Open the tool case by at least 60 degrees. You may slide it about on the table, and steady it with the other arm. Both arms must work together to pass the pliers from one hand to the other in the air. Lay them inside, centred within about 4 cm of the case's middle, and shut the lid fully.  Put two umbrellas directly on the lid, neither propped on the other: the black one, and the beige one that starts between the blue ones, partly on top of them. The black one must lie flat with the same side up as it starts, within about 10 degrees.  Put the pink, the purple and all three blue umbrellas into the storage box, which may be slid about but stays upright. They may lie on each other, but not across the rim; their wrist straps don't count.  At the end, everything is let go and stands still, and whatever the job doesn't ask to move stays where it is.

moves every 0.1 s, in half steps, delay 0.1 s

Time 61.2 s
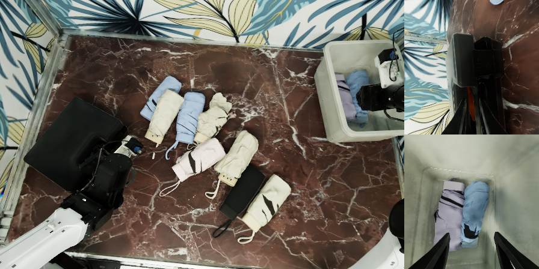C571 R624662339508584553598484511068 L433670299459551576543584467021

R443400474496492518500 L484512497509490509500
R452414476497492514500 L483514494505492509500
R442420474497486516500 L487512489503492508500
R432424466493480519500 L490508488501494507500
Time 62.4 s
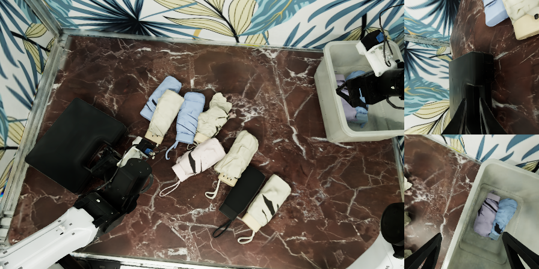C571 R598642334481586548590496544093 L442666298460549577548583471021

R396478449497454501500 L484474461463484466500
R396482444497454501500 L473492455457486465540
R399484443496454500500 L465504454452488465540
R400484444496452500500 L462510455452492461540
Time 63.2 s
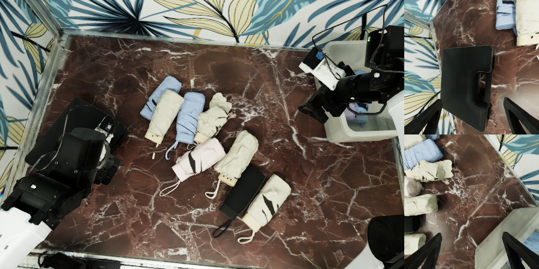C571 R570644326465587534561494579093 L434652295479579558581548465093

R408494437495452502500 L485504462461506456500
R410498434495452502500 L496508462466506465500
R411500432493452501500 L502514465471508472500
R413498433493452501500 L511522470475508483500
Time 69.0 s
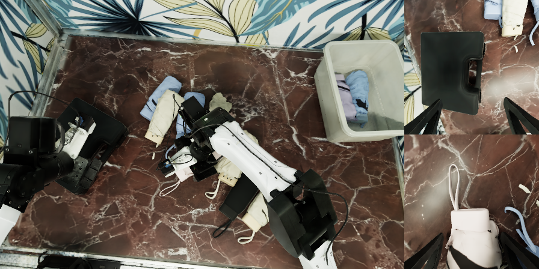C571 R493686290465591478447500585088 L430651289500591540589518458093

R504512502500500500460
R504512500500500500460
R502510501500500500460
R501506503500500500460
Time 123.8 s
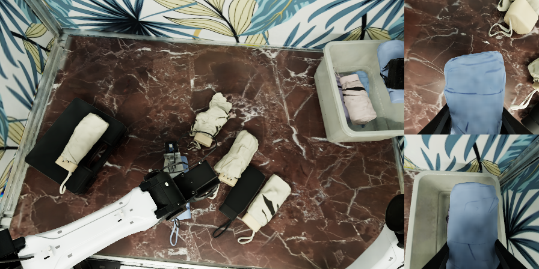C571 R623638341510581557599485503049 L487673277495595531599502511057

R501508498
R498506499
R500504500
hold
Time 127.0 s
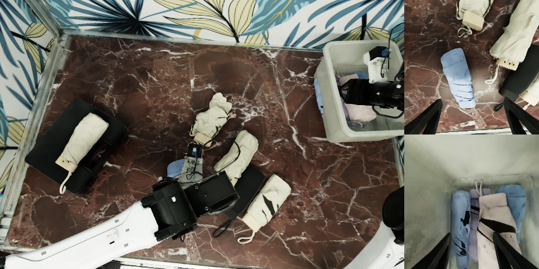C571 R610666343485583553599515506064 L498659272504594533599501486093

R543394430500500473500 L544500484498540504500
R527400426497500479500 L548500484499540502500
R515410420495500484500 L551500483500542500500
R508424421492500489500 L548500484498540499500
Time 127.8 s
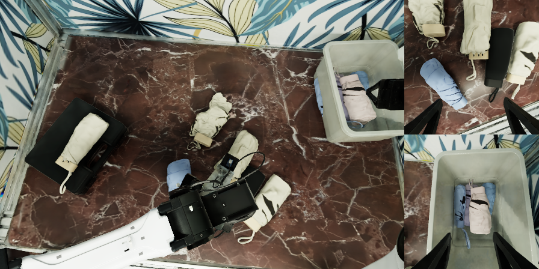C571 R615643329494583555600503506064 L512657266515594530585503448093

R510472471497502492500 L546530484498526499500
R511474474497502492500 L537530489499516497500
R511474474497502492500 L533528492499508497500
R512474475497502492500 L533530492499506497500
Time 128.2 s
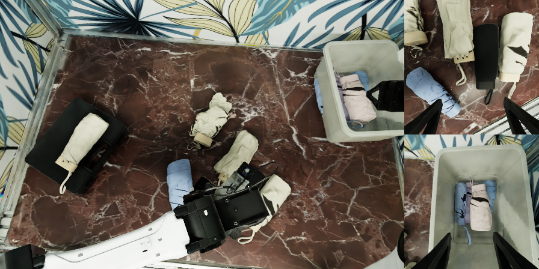C571 R615642328494584554600503506064 L517661264518594528579503438093

R511474478499502493500 L529532492
R509480487501502494500 L525528494
R504488495 L522520495
L521520494
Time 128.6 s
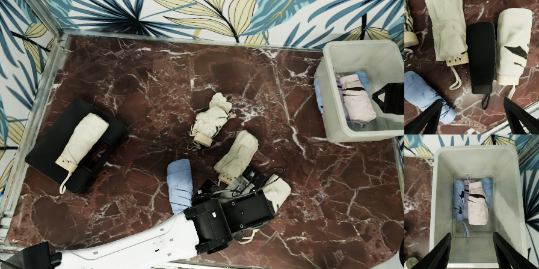C571 R617639324497584553600500505064 L520664263518594527577503437093

R501504503 L519522494
R500504504 L518526495
R500504504 L515522496
R500502504 L513518497
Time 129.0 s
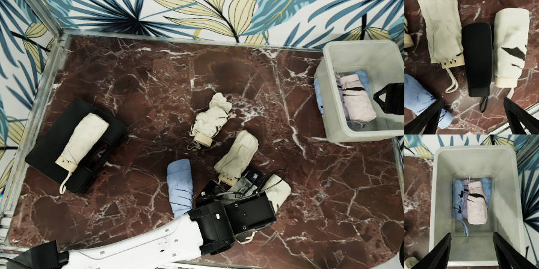C571 R617639324498585553600499505064 L522666263519594527577503436093

R500502504 L508514497
R500502504 L508512497
R498504504 L506512496
R498506504 L506512496
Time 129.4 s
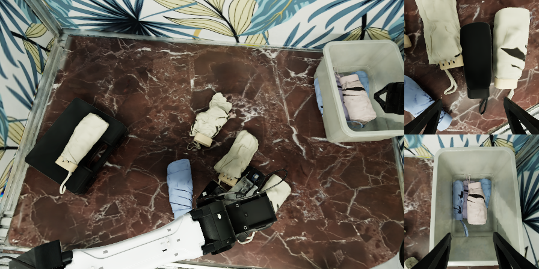C571 R617638324498584554600499505064 L523666263519594527577503436093

R499506502 L506512496
R501506503 L502510496
R501506503 L499506497
R499506502 L498504499
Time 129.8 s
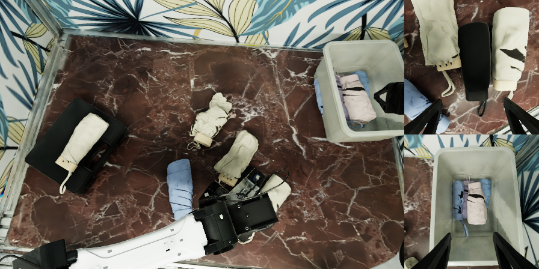C571 R617638324498584554600499505064 L524668263520594527577502436093

R499506502 L496504498
R501506503 L496504498
R499506502 L496504498
R499506502 L496502498
R499506502
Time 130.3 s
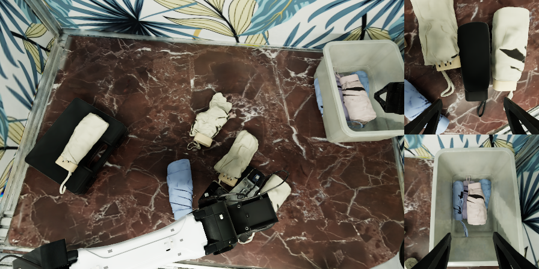C571 R617638325498584554600499505064 L524668262520594527577502436093

R500506500
R500506500
hold
hold
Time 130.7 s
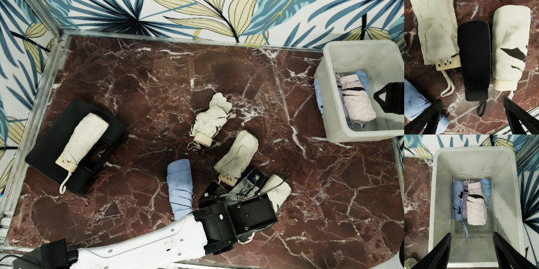C571 R617639325498584554600499505064 L523668262520594527577502436093

hold
L501500503500500500494
L505500504500500500494
L512502508497498501488
L520504514497498501488
L528502520496498503488
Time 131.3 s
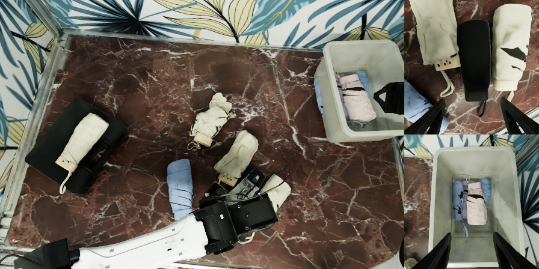C571 R617639325498584554600499505064 L524669262519595526577502436081

L529498523497498501488
L523498520497498501488
L515502519497498501491
L506506514499498502495
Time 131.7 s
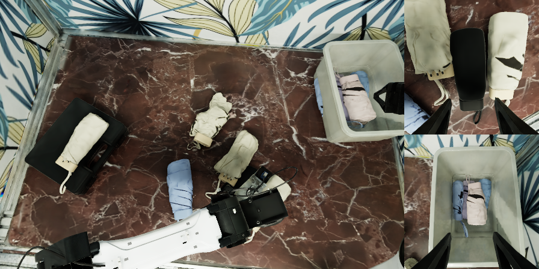C571 R617639325498584554600499505064 L529670264518595525577502436064

L504508511
L502510510
L502516510
L502530510
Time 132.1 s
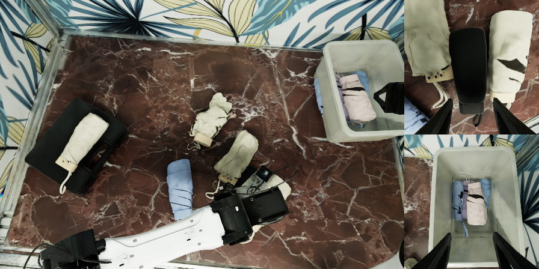C571 R617639325498584554600499505064 L529672264518595524577502437061

L500542509
L502550510
L504550511
L507546512
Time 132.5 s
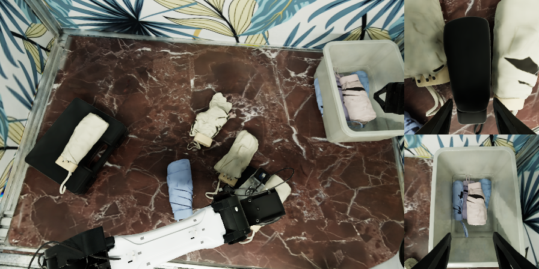C571 R617639325498584554600499505064 L528678264516596524577503437061

L507542512
L507532512
L506524514
L505512513
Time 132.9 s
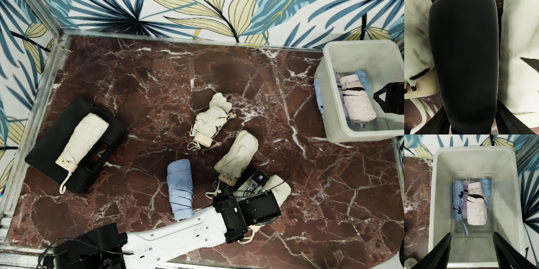C571 R617639325498584553600499505064 L528684264517596524577502437061

L505506512
L504504511501500498494
L502504510500500500494
R494500508 L502504510500500500488
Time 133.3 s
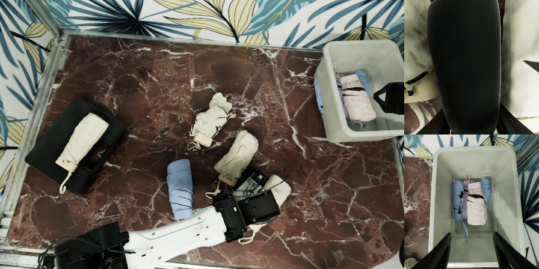C571 R617639325498584553600499505064 L529685264517596524578502437057

R488498514 L503504508500500500488
R472494531498498499500 L503504508501500498488
R456486550 L503504508500500500488
R438480541499498497529 L502504505500500500488
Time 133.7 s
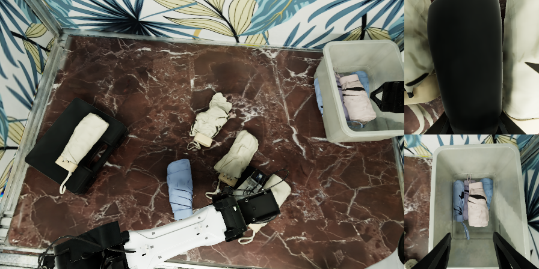C571 R616640326497585552600500505064 L529685265517595524578502437047

R430484519497500496529 L501504503502500501488
R428490487493502496515 L501494503502500501494
R430490470494504495500 L499484502502500501494
R428486456496504494500 L499458502502500501494
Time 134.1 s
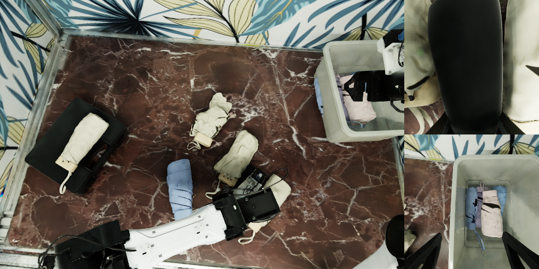C571 R603642332494586550600502509093 L529685265518595524578501437046

R426464455504504493500 L499432502502500501504
R434448466511504492500 L499404502
R443446472513506491500 L504382502
R456458476511506492500 L502380501
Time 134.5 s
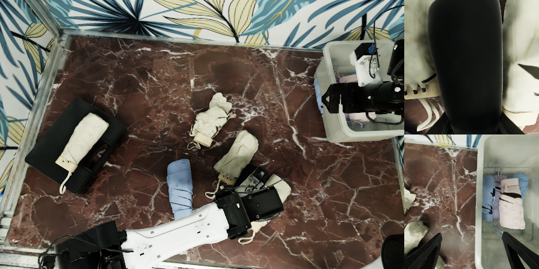C571 R590644325493589546599503510093 L529681266515596523578503437046

R452468472508506493500 L483378503503500495500
R442470469506504492500 L465376503504500493500
R431470464506504492500 L438386508504498493500
R427466462508504493500 L424398514505498489500
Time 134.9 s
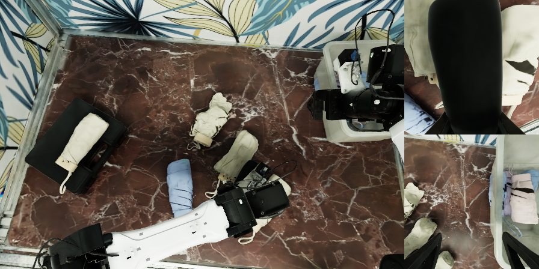C571 R579644320494589544599502510093 L527671266513597522578504438046

R432468462510506494500 L412418515505498489500
R436472462510506494500 L405436511505498494500
R438476463508506493500 L412444510505500494500
R436480462507506495500 L417444510506500492500
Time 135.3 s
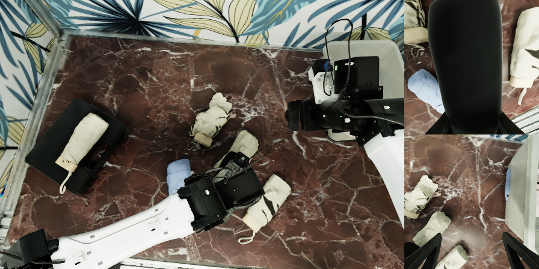C571 R565645314493590543599502512093 L513664270512597523580504440046

R439482461507508495500 L417442510505502489500
R440484459509508495500 L418440513505500489500
R440484459509508495500 L418442513507502490500
R441484462509508495500 L419446511507502490500
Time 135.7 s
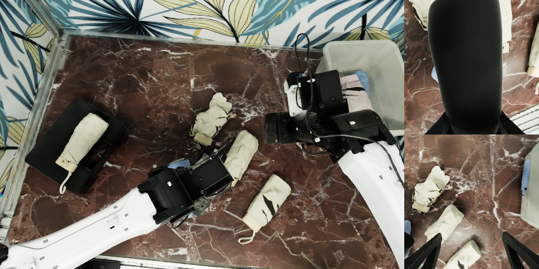C571 R552648307493591541599501514093 L499661273512597523582503443046

R440484464509508495500 L416452508506502492500
R442486465509508495500 L414454507505502494500
R441486462509508495500 L417454506505504494500
R442484463511508496500 L417456506505504494500
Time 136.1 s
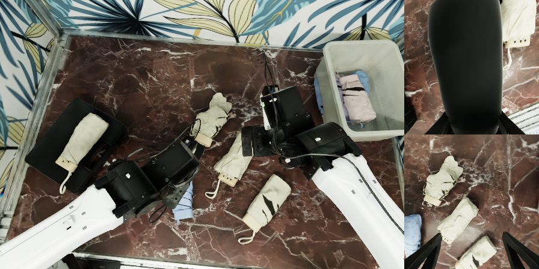C571 R539651300494592539599501515093 L485657276512597523583502445046

R442486463511508496500 L418456504506504492500
R442488463511508496500 L416458503505504494500
R443490466509508495500 L419460502505506494500
R443494467508508497500 L419462502507506495500
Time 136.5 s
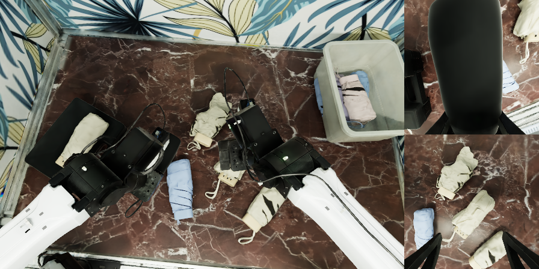C571 R527652293493592539599501516093 L470654280512596523585502448046

R443502467504508495500 L421464501507508495500
R440508468505508494500 L421464501505508494500
R437506469505508494500 L424466505505508494500
R436498471507508495500 L426468506507510495500
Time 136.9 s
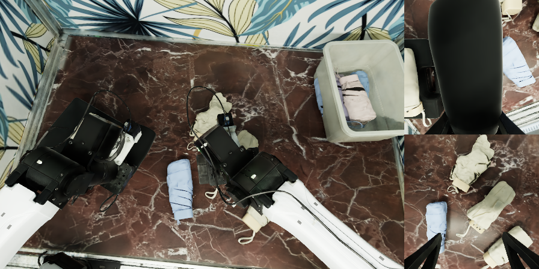C571 R515655286493592538599501516093 L455651283512597524587502450046

R437492474506508496500 L431470509507512495500
R437494474506508496500 L436470513510512494500
R440498473507508495500 L437472520510512494500
R441502471505508494500 L439474528512512493500
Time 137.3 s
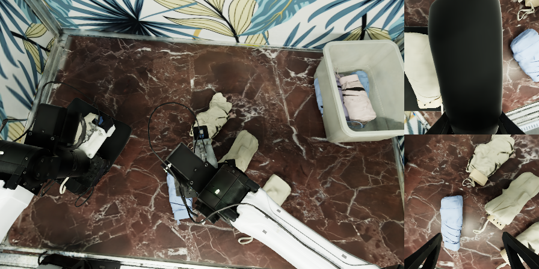C571 R502658279493593537599501516093 L440651285511597522588501452046

R446512474505506494500 L440476535512514493500
R452518476507506495500 L443478539512514493500
R462532481508506493500 L443478543512514493500
R463538489511506496500 L444476546514512494500
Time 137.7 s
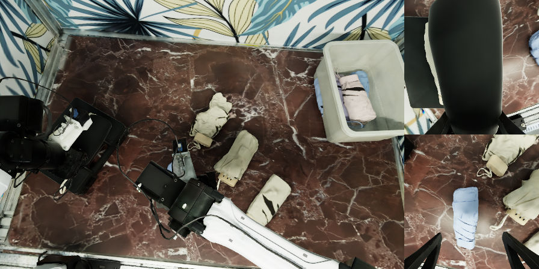C571 R492664273495594535599500516093 L427653290512597521588499453046

R470528498512506499500 L443476548516512495500
R480518504512506499500 L443476548516512495500
R494506508513504497500 L445474549516512495500
R503500508512504495500 L450474547515510496500
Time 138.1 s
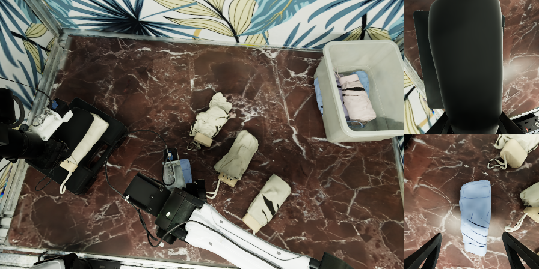C571 R487670270494594535599501515093 L414654295513597520588498453046

R505496507510502494500 L465472539515510496500
R508494506510502494500 L477470533515510496500
R508494506510502494500 L483470530516510495500
R508494506508500493500 L487470527514508494500
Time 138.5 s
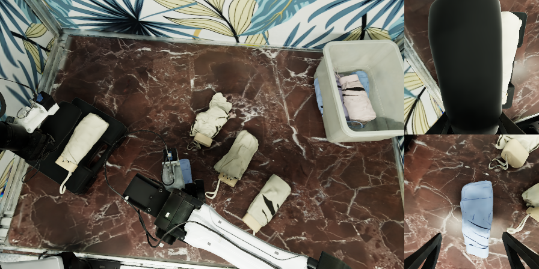C571 R486670271494593536599501514093 L405655300513597520588499452046

R507494504508500493500 L491472522513506495500
R507496504505500494500 L497470521513506495500
R505498503 L502470519513506495500
R504498500 L501468521513504495500
